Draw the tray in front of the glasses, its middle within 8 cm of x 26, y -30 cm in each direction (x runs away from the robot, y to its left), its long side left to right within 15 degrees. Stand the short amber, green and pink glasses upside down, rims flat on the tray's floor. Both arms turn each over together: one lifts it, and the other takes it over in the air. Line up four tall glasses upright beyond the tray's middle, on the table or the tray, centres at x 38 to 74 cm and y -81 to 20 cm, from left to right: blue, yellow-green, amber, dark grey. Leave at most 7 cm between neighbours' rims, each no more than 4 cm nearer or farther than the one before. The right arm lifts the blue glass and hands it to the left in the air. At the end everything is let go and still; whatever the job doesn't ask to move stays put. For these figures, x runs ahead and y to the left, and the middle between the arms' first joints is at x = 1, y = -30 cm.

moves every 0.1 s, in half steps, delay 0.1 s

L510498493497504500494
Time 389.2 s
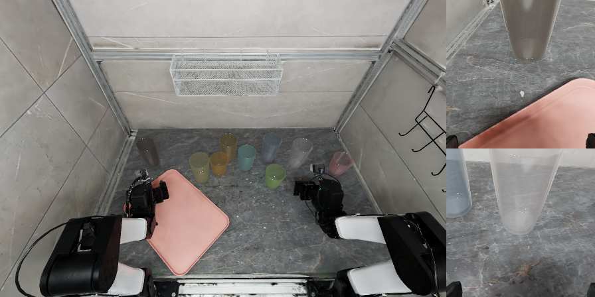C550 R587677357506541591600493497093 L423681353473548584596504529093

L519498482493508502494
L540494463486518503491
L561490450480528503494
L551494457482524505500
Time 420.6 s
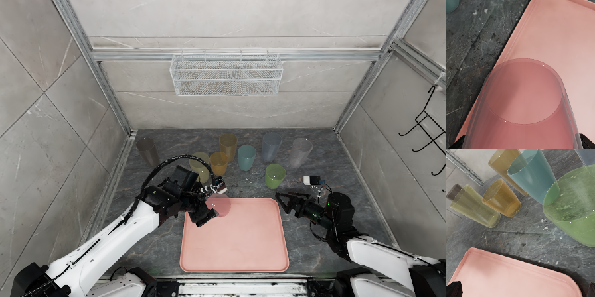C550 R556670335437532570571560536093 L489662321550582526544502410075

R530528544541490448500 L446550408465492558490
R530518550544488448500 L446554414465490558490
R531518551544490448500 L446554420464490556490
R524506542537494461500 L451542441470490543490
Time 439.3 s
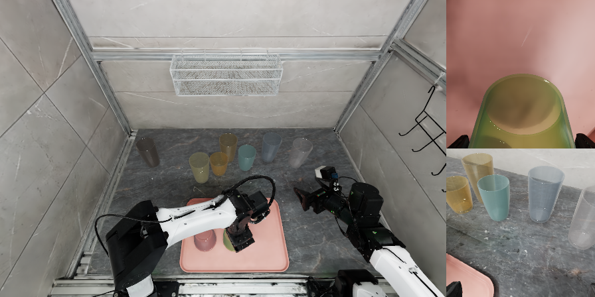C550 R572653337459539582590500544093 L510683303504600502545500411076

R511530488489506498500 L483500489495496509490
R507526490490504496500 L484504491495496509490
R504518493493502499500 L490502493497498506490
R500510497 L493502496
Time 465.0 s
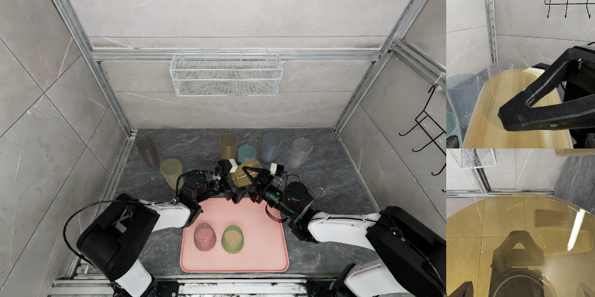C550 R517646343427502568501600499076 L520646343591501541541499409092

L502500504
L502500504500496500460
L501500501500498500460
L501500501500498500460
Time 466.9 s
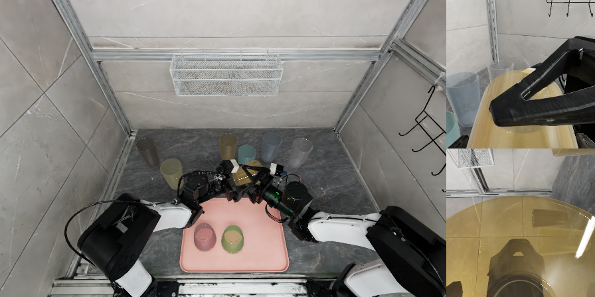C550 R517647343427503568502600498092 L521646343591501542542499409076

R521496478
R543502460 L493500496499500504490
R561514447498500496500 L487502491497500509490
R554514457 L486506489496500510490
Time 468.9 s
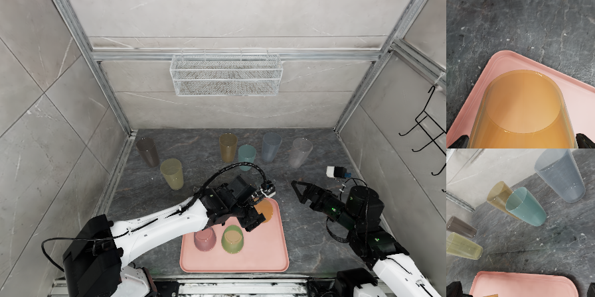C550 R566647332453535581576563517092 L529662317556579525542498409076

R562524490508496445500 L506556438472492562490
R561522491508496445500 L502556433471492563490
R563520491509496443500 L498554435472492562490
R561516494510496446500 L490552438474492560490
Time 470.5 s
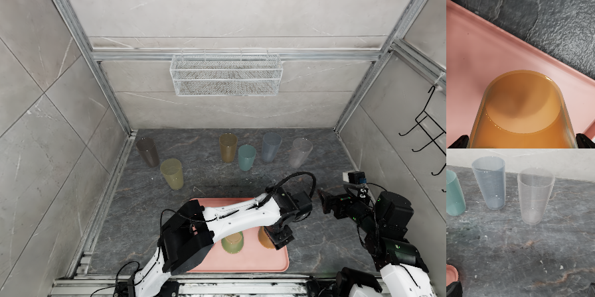C550 R591650330483543589598499520092 L541680304509600503547499412076

R497512500494498503500 L465518478491502522490
R497512500 L463514479492502520490
R497512500496498504500 L463510479491502519490
R496508499 L464508480492502517490
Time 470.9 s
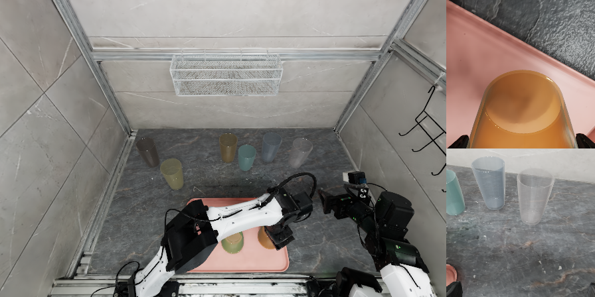C550 R591650330483542589598498520092 L542682304508600503547499412076

R496510499 L465508478492502517490
R497510500 L464508480492502517490
R499510499 L467506480492502517490
R499508499 L474506484495502514490
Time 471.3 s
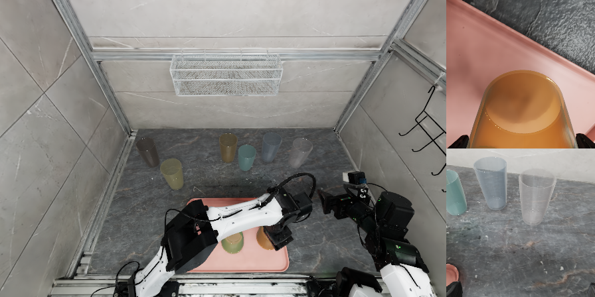C550 R591650330482542589598499521092 L540682304505600502547499412076

R500506500 L481504488496502510490
R500506500 L490502493
R500506500 L496500499
R500504500
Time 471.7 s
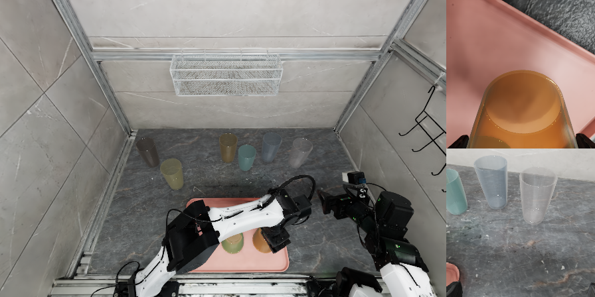C550 R591650330481543588598499521092 L537683302500600499547500411076

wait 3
L501504501
L501512501
L501516501
L501520501
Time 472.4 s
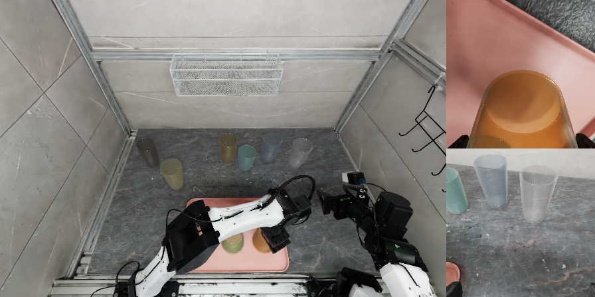C550 R591651330481543588598500521092 L537683302500600499547500411076

L497520500
L496520499
L496518499499500501518
L496516499499500501518
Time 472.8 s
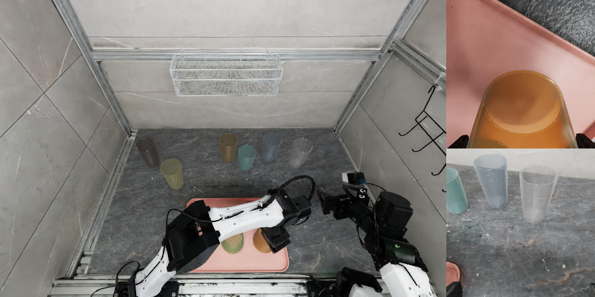C550 R591651330481543588598500521092 L538684302501600500547499412076

L496516499499500501517
L494516500
L494514500
L497510500
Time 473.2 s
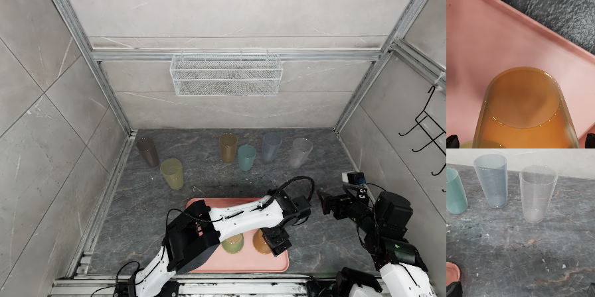C550 R591651330481543588598500521092 L538685302500600500547499412092

L499506501
hold
L497488500
L499474499
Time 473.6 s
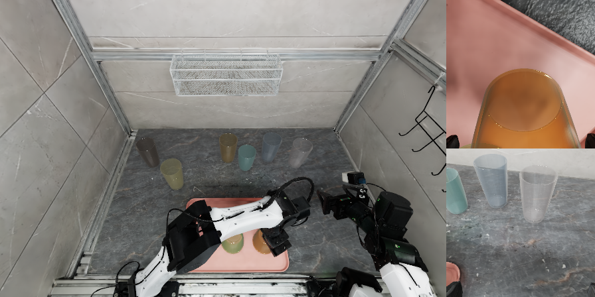C550 R591651330481543588598500521092 L538686302500600500546499411092

L496440496501498501500
L494408497
L481382491508494494500
L460370479511490491500
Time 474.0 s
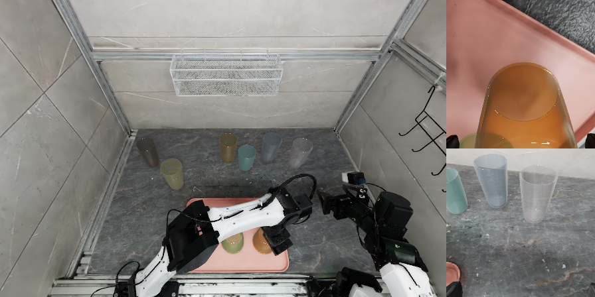C550 R591651330481543588598500521092 L538680302500600499546500411092

L424374476518482490500
L405380479525478485500
L397412502526476484500
L406444524526476484500
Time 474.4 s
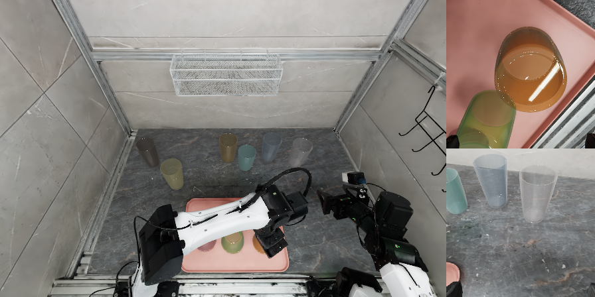C550 R591651330481543588598500521092 L527665298504600506551503414092

L423466541526478484500
L430476552528478482500
L430476557528480479500
L430472557529480478500
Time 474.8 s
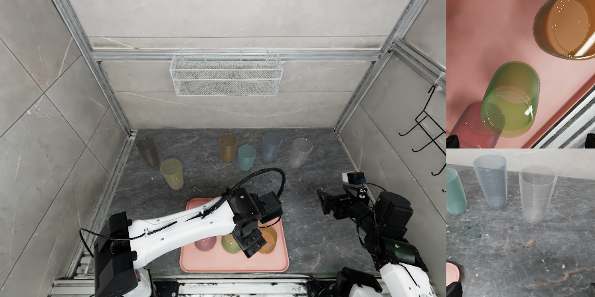C550 R591651330482543588598500520092 L511663300506599514559508420092

L456468547523486481500
L459470547525488482500
L452474548525488482500
L430480552526486484500
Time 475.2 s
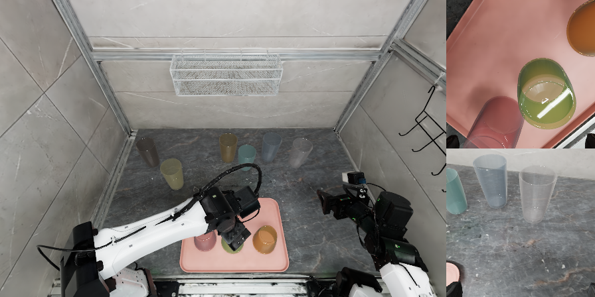C550 R591651330482543588598500520092 L502662305510597522566510425092

L450472544524490484500
L455470545526492484500
L452474548526490484500
L431480553526486484500
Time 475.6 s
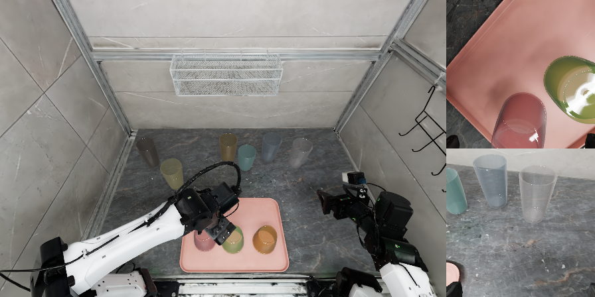C550 R591651330482543588598500520092 L491662310513595530571512430092

L450474544524490487500
L455472545525492485500
L451474547526492484500
L434478550528490482500
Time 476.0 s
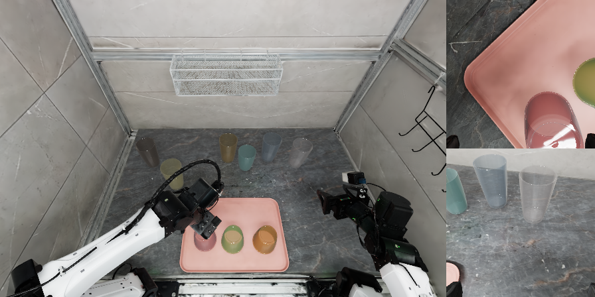C550 R591651330482543588598500520092 L480663315514592537576514436092

L456472541525494485500
L463470542525496485500
L458472545526496484500
L437476550528492482500
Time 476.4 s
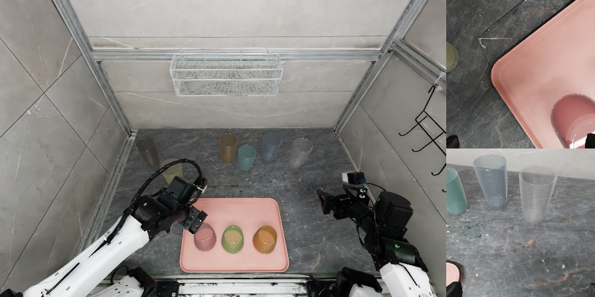C550 R591651330482543588598500520092 L470663320515588544581515443092

L457470542525496485500
L465466544528500485500
L461468548531500485500
L439472553532494483500
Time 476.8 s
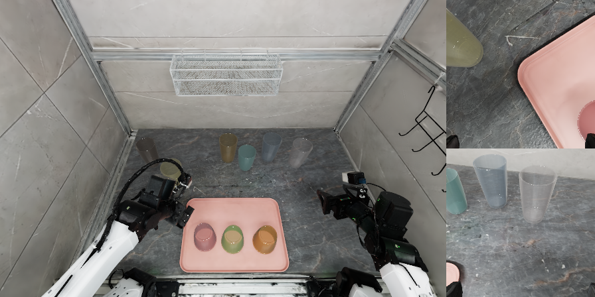C550 R591651330482543588598500520092 L459663324515585550585514450092

L459466544529498486500
L465462549531500488500
L456460552534500488500
L438464557535496486500
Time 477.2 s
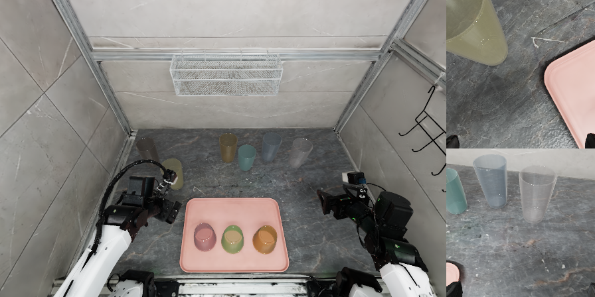C550 R591651330482543588598500520092 L449664329516581557589513457092

L456466547531498491500
L462464549531502491500
L456464552534500490500
L434464559535496489500
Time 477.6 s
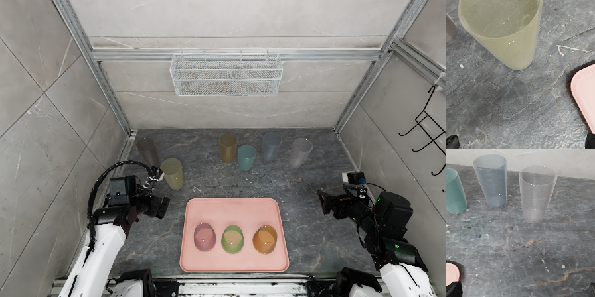C550 R591651330482543588598500520092 L439664333516576563592511463092

L453464550532498492500
L456460552534500493500
L451458555537500493500
L431462559537496493500
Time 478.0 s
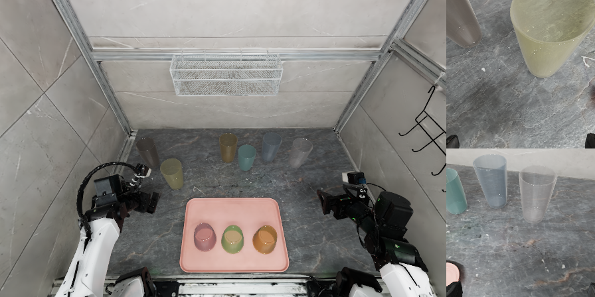C550 R591651330482543588598500520092 L429664338516571569595508470092

L430470572538492492500
L442472583541492492500
L456470582541494494500
L466474589541492494500
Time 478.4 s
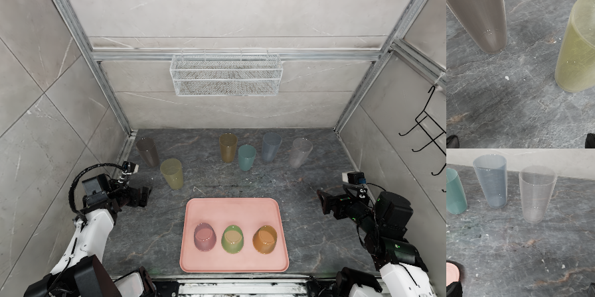C550 R591651330482543588598500520092 L419668345515565575597504477092

L475476597542488496500
L481482602542486496500
L486470580537490499500
L484460578538488500500
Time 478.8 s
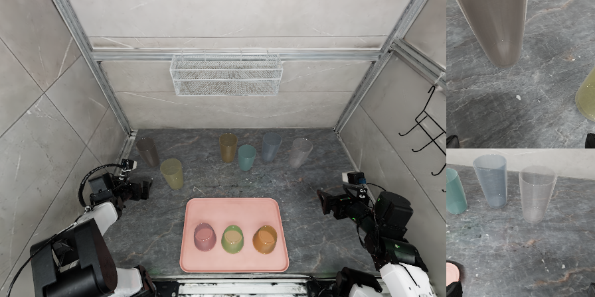C550 R591651330482543588598500520092 L416675355514558580599500483092

L480454574537488502500
L483466574534488502500
L485468566531490502500
L484456561533490503500
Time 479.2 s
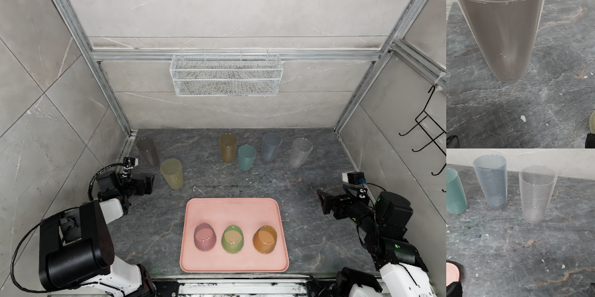C550 R591651330482543588598500520092 L415678363511553584599498488092

L483448556531492505500
L485446551528492505500
L486446550528494505500
L486446550526494505500
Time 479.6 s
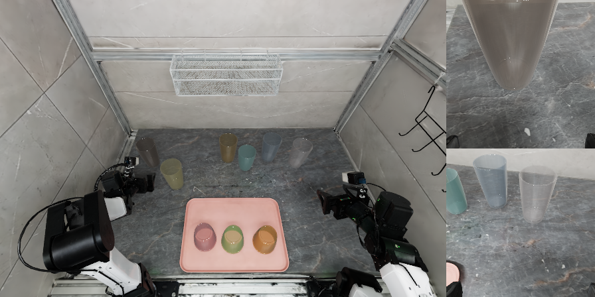C550 R591651330482543588598500520092 L414680366509550586600497491092

L487446551526494505500
L487444551527494506500
L487444549527496506500
L487442540526496505500
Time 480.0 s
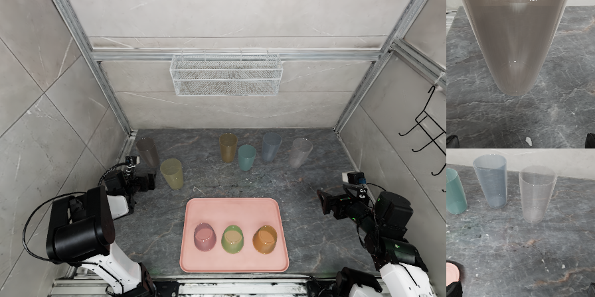C550 R591651330482543588598500520092 L414682369508548587600496493092

L487438537524498506500
L488436536524498506500
L490438534523498508500
L488440533521498506500
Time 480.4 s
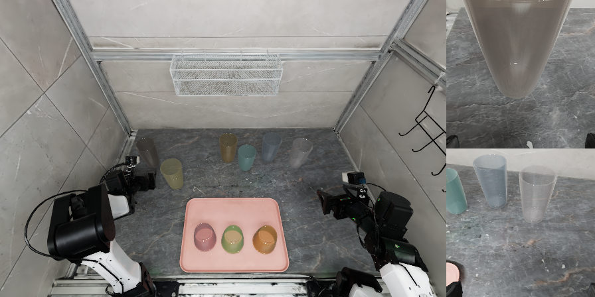C550 R591651330482543588598500520092 L414682370507547588600496494092

L490446529520500505500
L494460519514500505500
L497476509509500503500
L500488503
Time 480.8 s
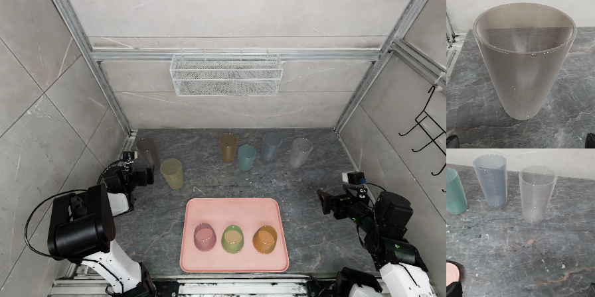C550 R591651330482543588598500520092 L412676374505540591600499494092

L501492501
L503494500
L501496499
L501496499
L500496500
hold
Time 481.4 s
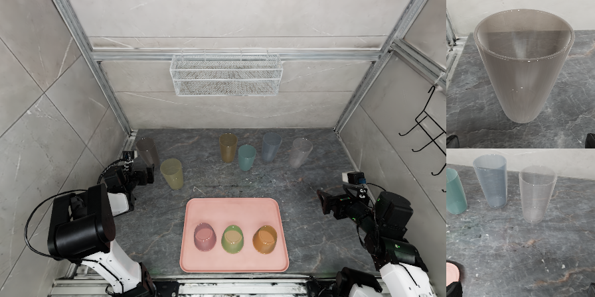C550 R591651330482543588598500520092 L412675374505539592600499494092

hold
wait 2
R492504512 L504508525
R482506525503502500500 L507514551
R468512546504506501500 L506522569
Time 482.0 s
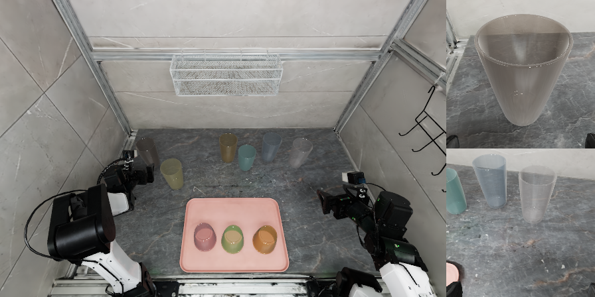C550 R590651331481544588598500521092 L413673376506537593600500494092

R461512565507512501500 L505542568
R467504570510516501500 L500550555491496497500
R474494577516522501500 L499546545493496499500
R477486580520524502500 L497540541494496497500
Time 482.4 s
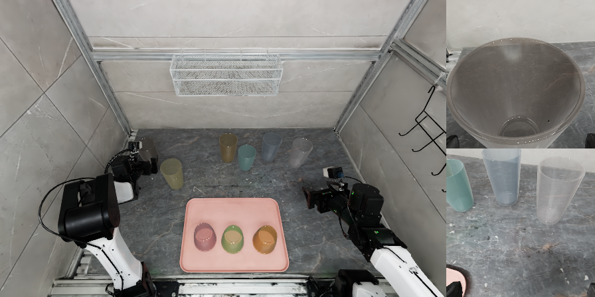C550 R582658339480547586597500523092 L414674387506536593600501493092

R470480584524524503500 L497542538494498497500
R484474564521520504500 L498540526491498497500
R482464568524520503500 L499540518491498497500
R477456577527518506500 L500540514491498497500
